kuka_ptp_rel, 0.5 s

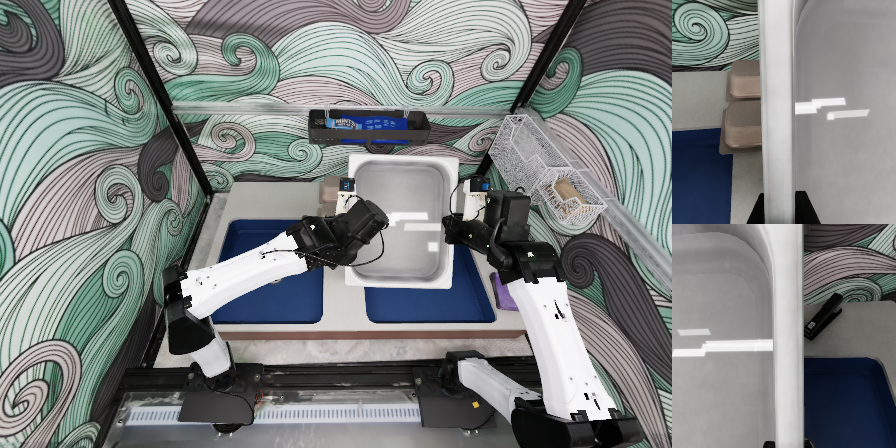R joints 4 59 73 -49 -5 5, 301 -266 341, 81 14 -56, 9 -99 -12, 14. L joints -62 96 99 -47 -45 -41, 304 -18 342, 87 -12 -48, -9 -99 10, 14. Camera -142 21 857, 63 -1 -77, 2 -100 2

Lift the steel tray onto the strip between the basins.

R: PTP_REL {A1 15.90, A2 7.95, A3 7.79, A4 -14.27, A5 7.62, A6 14.01}
R: GRIP(0.0)
L: PTP_REL {A1 5.32, A2 -7.02, A3 -4.39, A4 -12.57, A5 12.57, A6 -3.85}
L: GRIP(0.0)
